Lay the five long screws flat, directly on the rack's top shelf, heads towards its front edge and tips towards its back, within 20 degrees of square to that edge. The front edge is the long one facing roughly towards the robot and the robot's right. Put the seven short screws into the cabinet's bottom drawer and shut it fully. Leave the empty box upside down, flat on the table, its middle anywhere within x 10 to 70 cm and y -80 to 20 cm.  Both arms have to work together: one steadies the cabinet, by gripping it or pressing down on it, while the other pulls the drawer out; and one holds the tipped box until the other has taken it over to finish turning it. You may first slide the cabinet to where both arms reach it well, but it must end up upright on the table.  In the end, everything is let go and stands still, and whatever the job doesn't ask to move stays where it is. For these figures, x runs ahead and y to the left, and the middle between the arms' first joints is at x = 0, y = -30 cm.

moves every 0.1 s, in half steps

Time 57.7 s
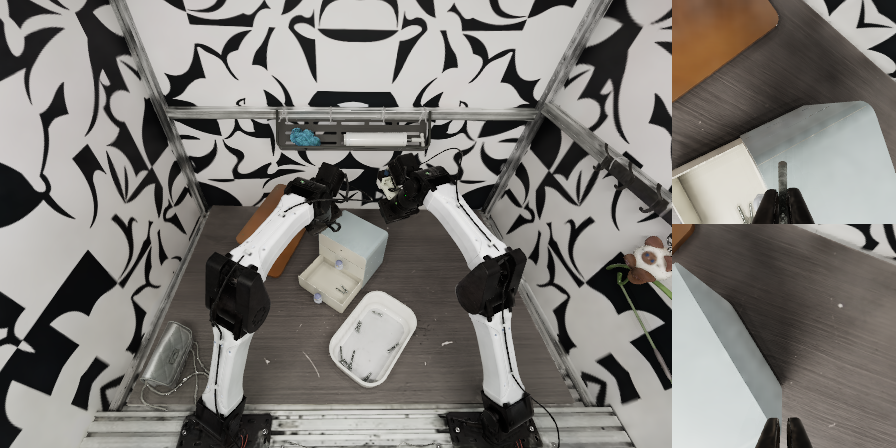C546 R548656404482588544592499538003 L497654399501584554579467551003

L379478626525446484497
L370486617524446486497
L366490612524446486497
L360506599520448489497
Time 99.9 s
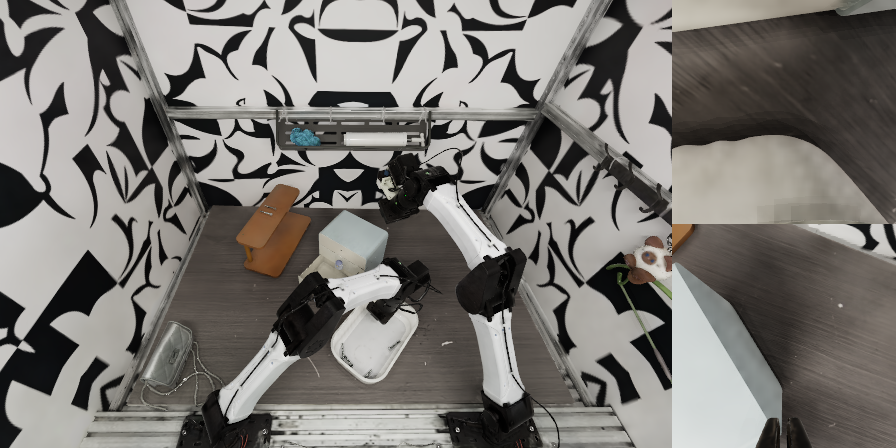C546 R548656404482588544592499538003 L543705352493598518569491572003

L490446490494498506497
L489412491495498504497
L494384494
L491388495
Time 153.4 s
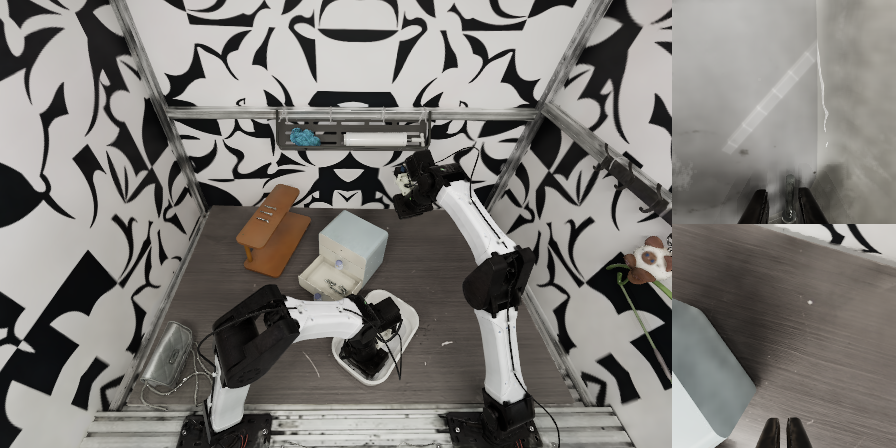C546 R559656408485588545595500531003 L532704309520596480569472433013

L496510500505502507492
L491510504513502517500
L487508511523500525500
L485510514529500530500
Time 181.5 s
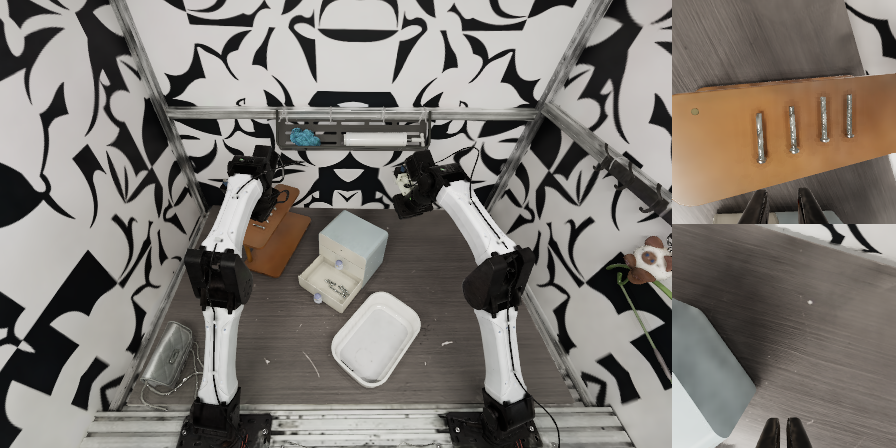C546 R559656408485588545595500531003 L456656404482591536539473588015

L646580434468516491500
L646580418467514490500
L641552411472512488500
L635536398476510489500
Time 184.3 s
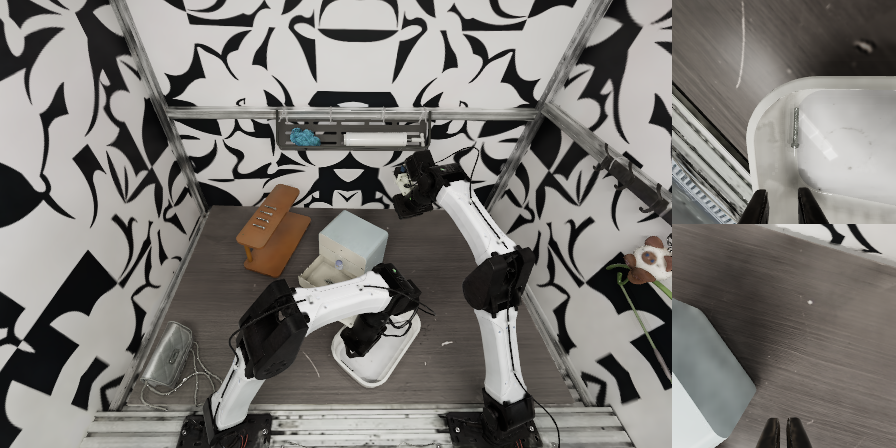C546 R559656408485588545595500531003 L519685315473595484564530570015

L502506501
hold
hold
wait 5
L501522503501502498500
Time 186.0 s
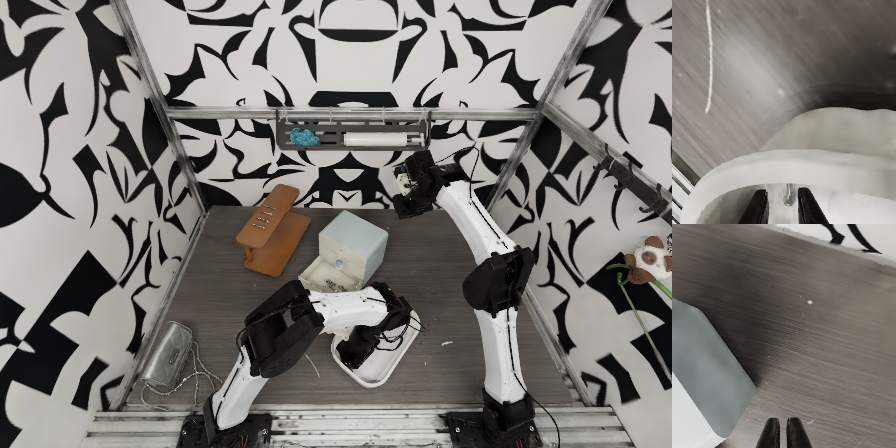C546 R559656408485588545595500531003 L517701314471594483564532570015

L507512504502504497500
L502508501
L502506501
L500506500
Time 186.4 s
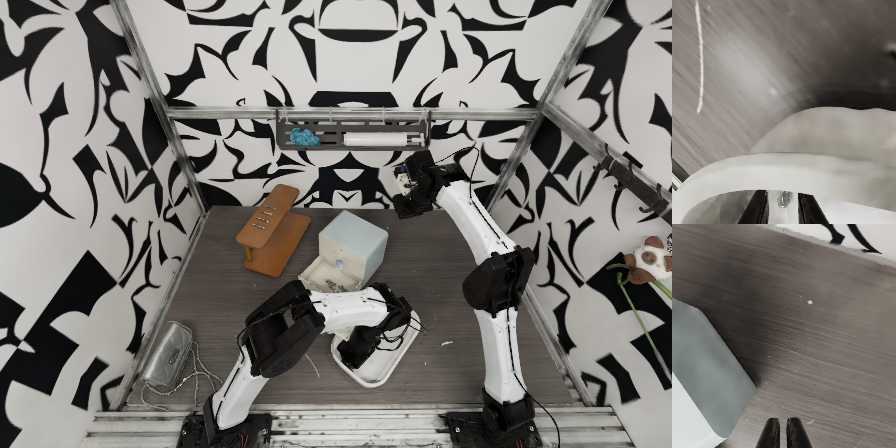C546 R559656408485588545595500531003 L518701315472595484564531570015

L500506500
L500504500
hold
L500510500
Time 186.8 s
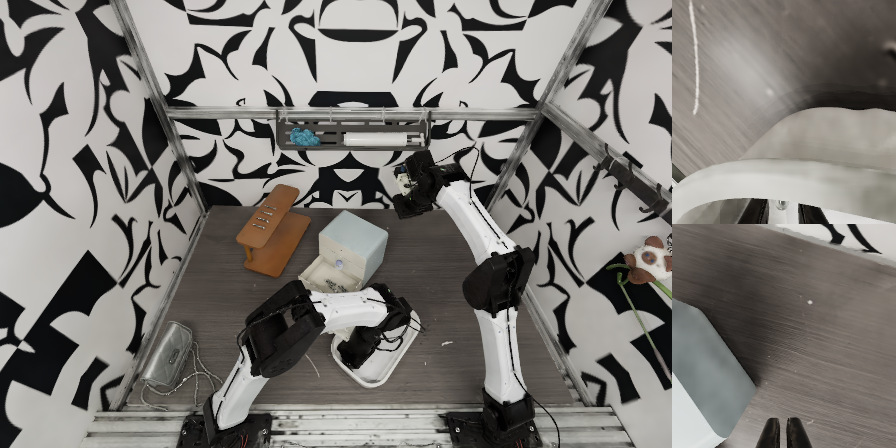C546 R559656408485588545595500531003 L518702315473595484565531569015

L498518499503504499500
L498522499
L500520500
L504514505
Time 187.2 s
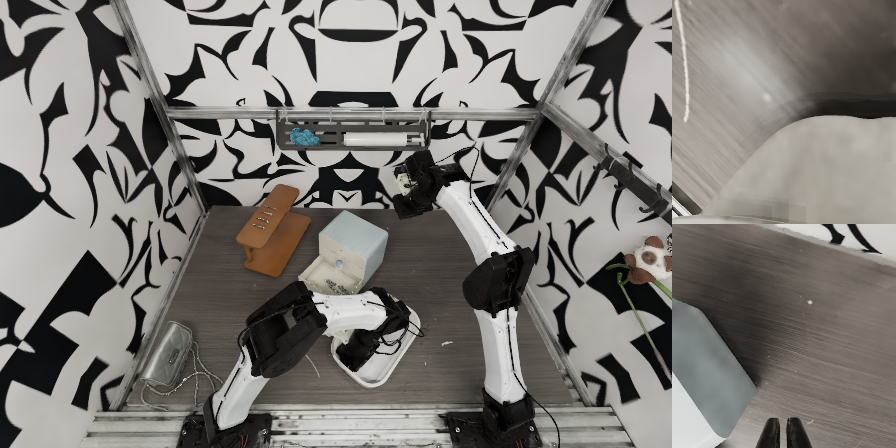C546 R559656408485588545595500531003 L517705314473595484566531569015

L502510504
L502508504
L502508504
L502508504
L502508504
L502508504
L502508504
L502508504
L502508504
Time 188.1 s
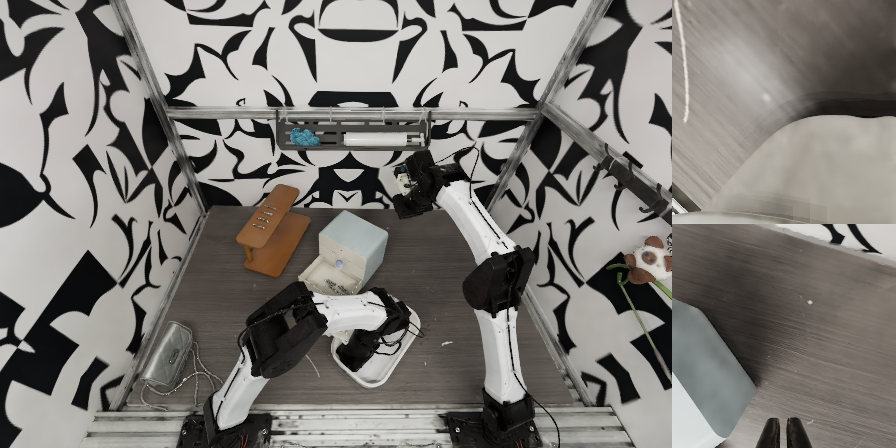C546 R559656408485588545595500531003 L517705314472595485566530568015

L504508505504500498492
L506510506507500495492
L507510508514500487500
L505508507520498481500
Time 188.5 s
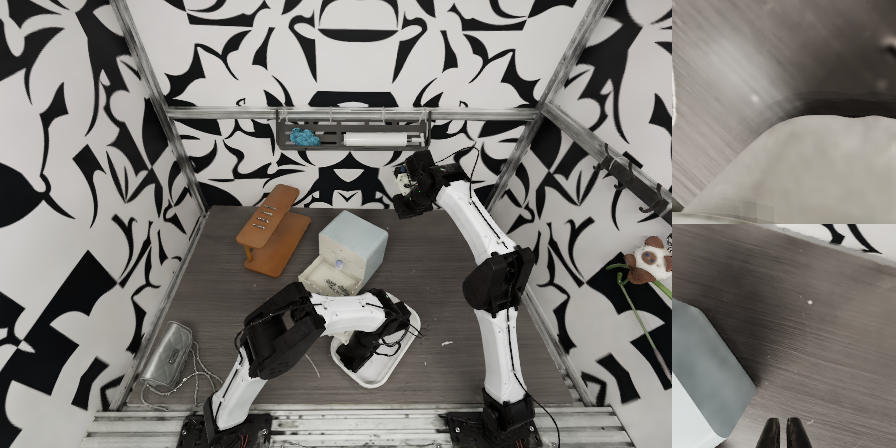C546 R559656408485588545595500531003 L518705315476596489568525569005

L508510509525498477500
L513510514526496476500
L513512514519496483500
L513512514513496489500
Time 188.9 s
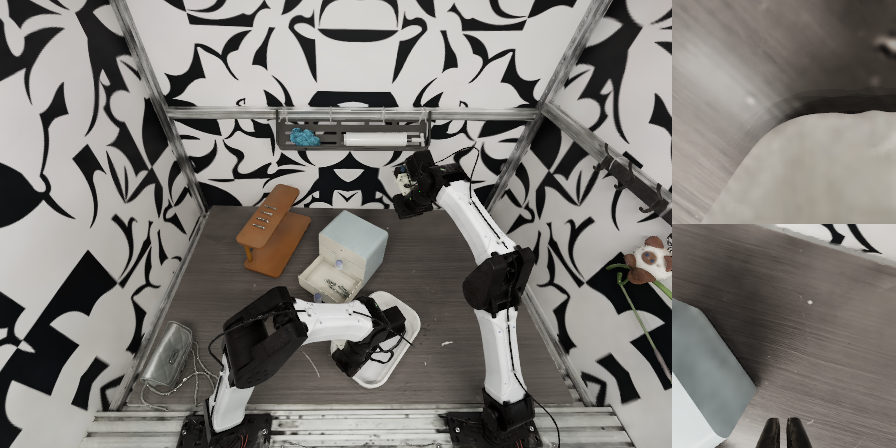C546 R559656408485588545595500531003 L518705315485599498571512570005

L514512512508496493500
L509512512506496494500
L509512512506494494500
L509510512506494494500
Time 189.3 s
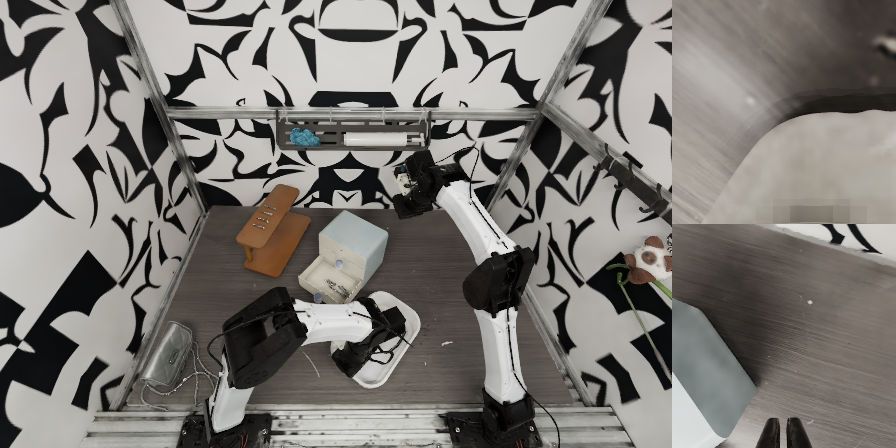C546 R559656408485588545595500531003 L518705315485599499571512570005

L509510512505494496500
L509512512505496496500
L509512512505496496500
L509510512505494496500
L510512510505496496495
L509512512505496496495
L507512511505496496500
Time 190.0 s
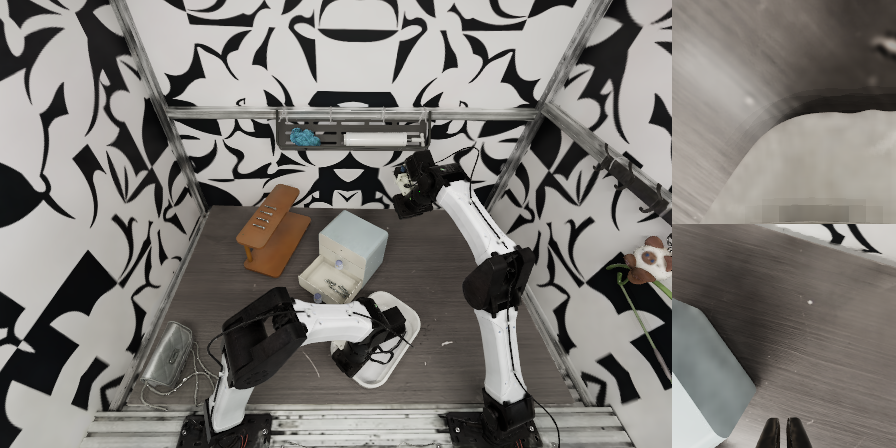C546 R559656408485588545595500531003 L518705315485599499571511570003

L508512509505496496500
L508504509505496496500
L508494509505496496497
L509468512505496496497
L511444513505496496497
L517410519506496494497
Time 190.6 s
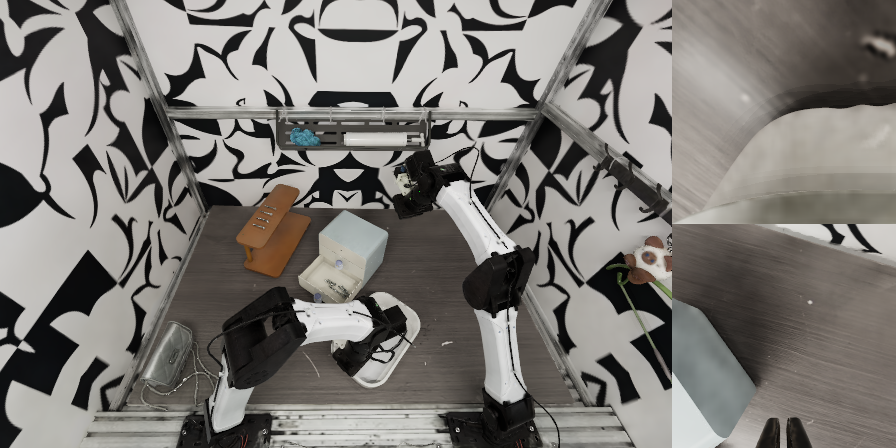C546 R559656408485588545595500531003 L519703316486599500571510570003

L516382521505496496497
L509382517504496498497
L497392510
L485424503
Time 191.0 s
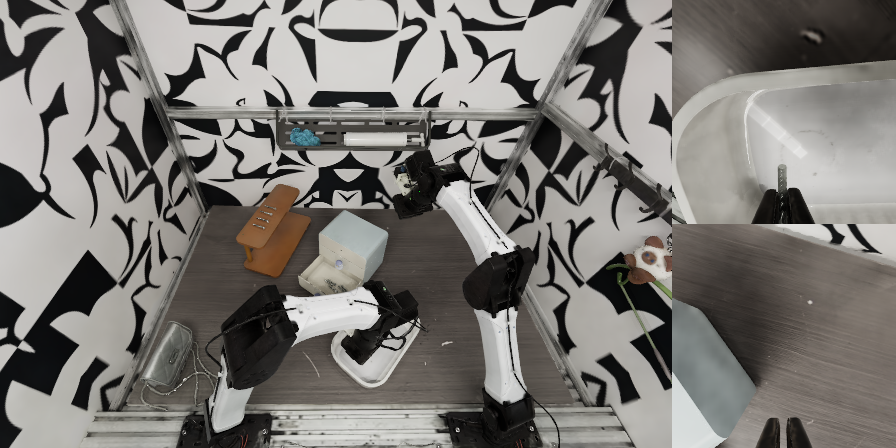C546 R559656408485588545595500531003 L524691318488599501571508570003

L481446501
L484458500
L490460501
L495460504503496495497
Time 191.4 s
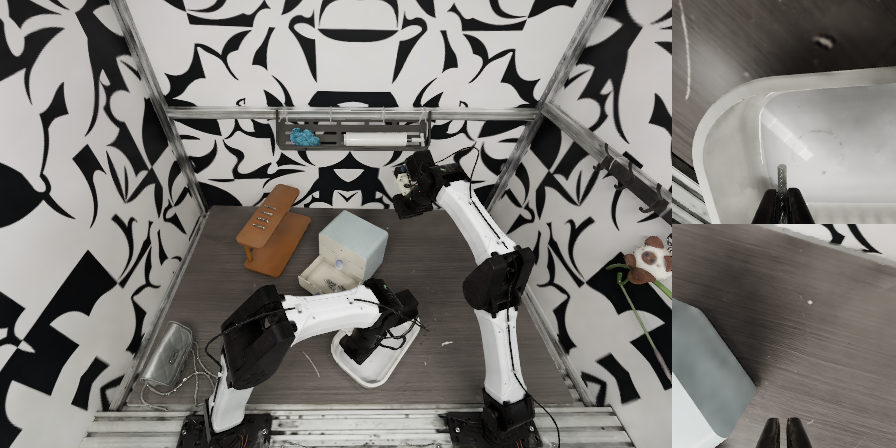C546 R559656408485588545595500531003 L522690317485599500571511570003

L497462505503496495497
L499466506503496495497
L497476505
L495490504
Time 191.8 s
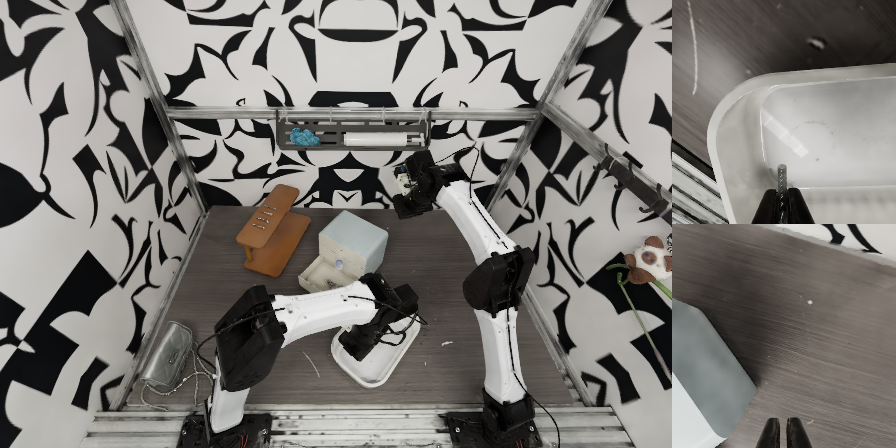C546 R559656408485588545595500531003 L522685318488599501570508571003

hold
hold
hold
hold
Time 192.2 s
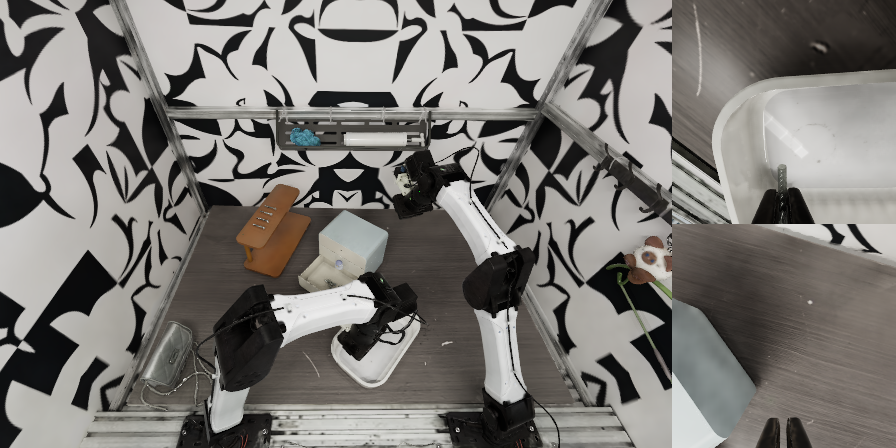C546 R559656408485588545595500531003 L522685318487599501570508571003

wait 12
L496492546503496495497
L492482594503490490497
L477470639507484488497
L466470656506486490497
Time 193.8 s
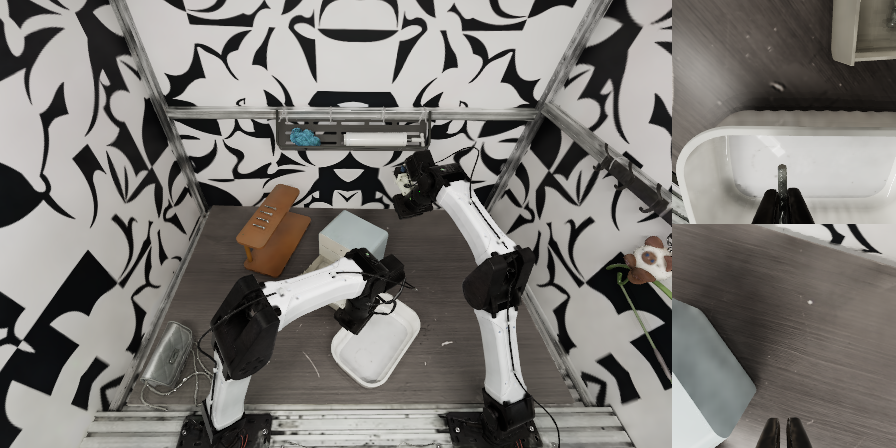C546 R559656408485588545595500531003 L520680335495600505561500579003

L446476646506490494497
L433478639506494497497
L416478629505496499497
L409476625507496500497
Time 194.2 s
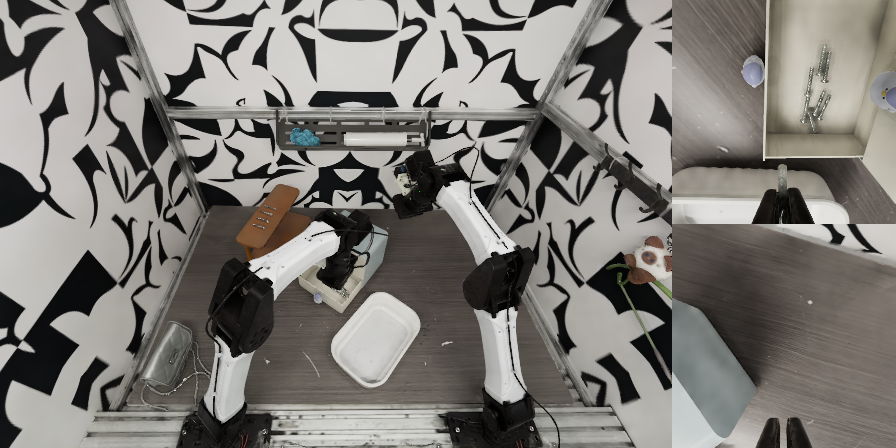C546 R559656408485588545595500531003 L508674361499599511551491585003

L397478618509496501497
L390478610508496502497
L379480601510496503497
L375480597509496505497
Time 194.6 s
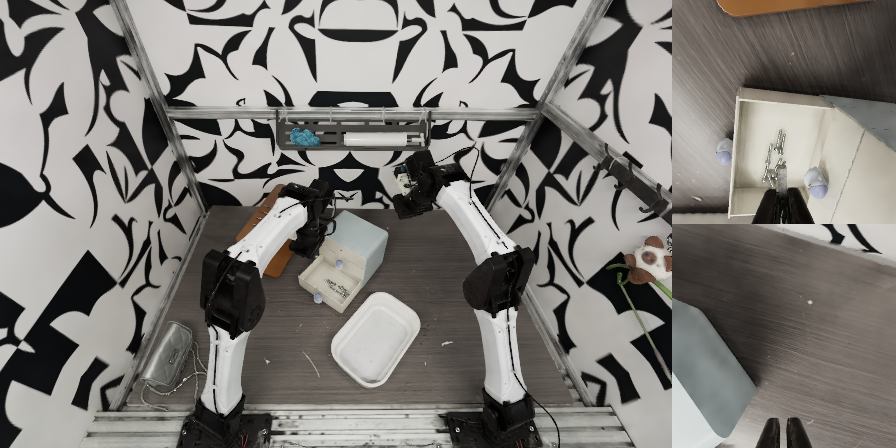C546 R559656408485588545595500531003 L488668381500598519542483589003

L366480584509494505497
L362480580510494506497
L356482565509496508497
L356482558508496509497
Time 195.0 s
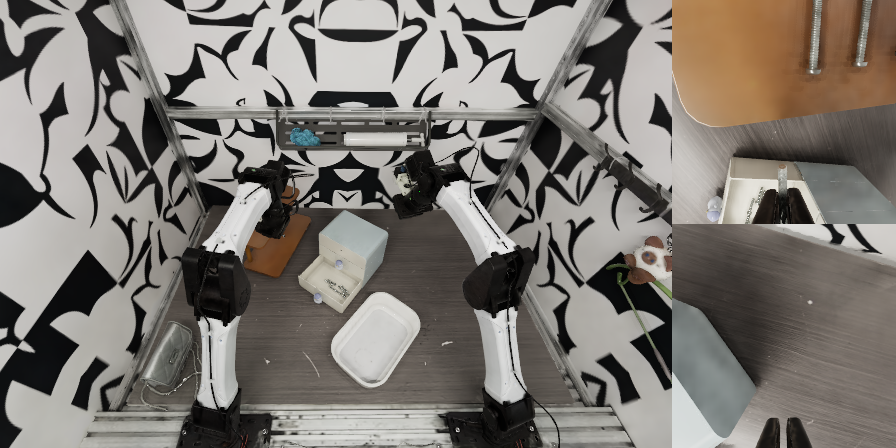C546 R559656408485588545595500531003 L463662394496597526533477591003

L375486545507498508497
L395492534504500509497
L443514518500504507497
L481532510499508506497
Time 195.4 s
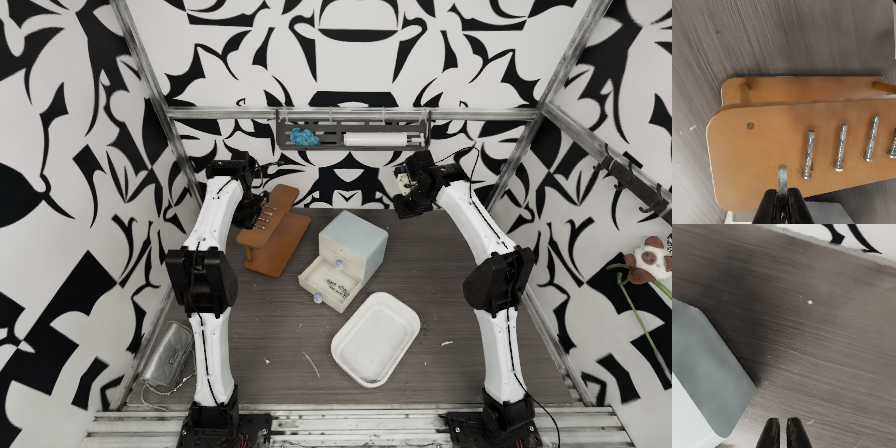C546 R559656408485588545595500531003 L446660398492596528529475593003

L501542505498510503497
L509538508501510503497
L509516512506508501497
L510504515509508501497
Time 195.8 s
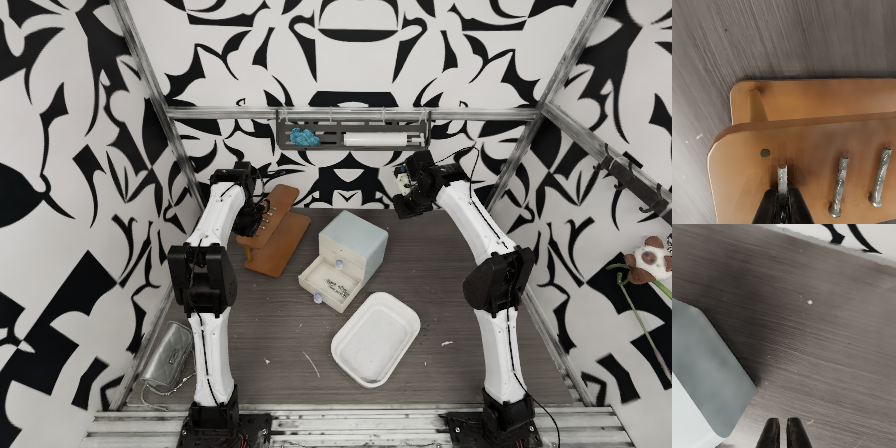C546 R559656408485588545595500531003 L445668398491597524530480593003

L509498512511506502497
L508498509509506501497
L509496508509506501497
L509498508506506501497
